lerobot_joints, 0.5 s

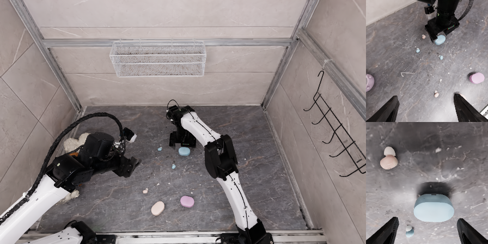R joints 31 142 129 -78 0 34, 411 -60 54, -1 0 -100, -7 -100 0, 78. L joints -35 60 63 -50 0 0, 243 135 255, 57 -40 -72, -58 -82 0, 75. Camera -122 -53 891, 64 -1 -77, -1 -100 0
{"right_j1.pos": 30.8, "right_j2.pos": 141.9, "right_j3.pos": 129.5, "right_j4.pos": -78.4, "right_j5.pos": 0.3, "right_j6.pos": 34.5, "right_grip.pos": 83, "left_j1.pos": -34.7, "left_j2.pos": 59.8, "left_j3.pos": 63.3, "left_j4.pos": -50.1, "left_j5.pos": -0.4, "left_j6.pos": 0.0, "left_grip.pos": 80}

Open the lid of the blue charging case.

{"right_j1.pos": 30.3, "right_j2.pos": 140.7, "right_j3.pos": 126.3, "right_j4.pos": -76.3, "right_j5.pos": 0.5, "right_j6.pos": 33.8, "right_grip.pos": 84, "left_j1.pos": -34.7, "left_j2.pos": 59.8, "left_j3.pos": 63.3, "left_j4.pos": -50.1, "left_j5.pos": -0.4, "left_j6.pos": 0.0, "left_grip.pos": 81}
